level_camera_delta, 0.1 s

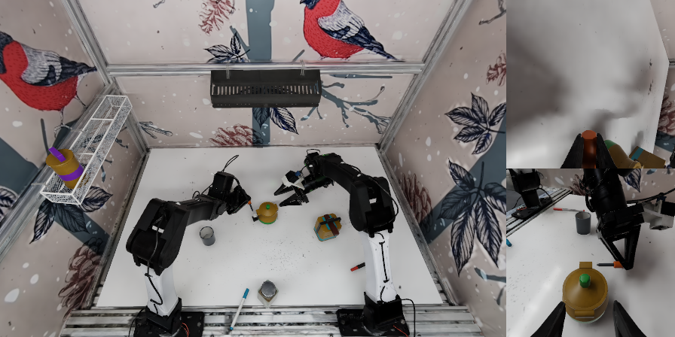R 94 775 500, -88 38 -29, -31 -1 95, 43. L -30 830 534, 54 68 50, 67 -70 24, 12. Camera 883, -1 77 64, 100 1 0

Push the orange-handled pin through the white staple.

R500503500499500499499 L500500500500500500493
